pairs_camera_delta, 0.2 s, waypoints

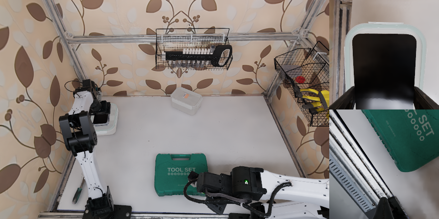R 167 330 693, -17 53 83, 56 -64 53, 0. L -356 17 1055, 0 36 93, 100 -9 4, 78. Camera 893, -4 -66 -75

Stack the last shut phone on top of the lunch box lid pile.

R: position x=+0 y=+0 z=+0 rotation rx=+0.1 ry=-0.1 rz=+0.1 | L: position x=+0 y=+1 z=+1 grip=+14
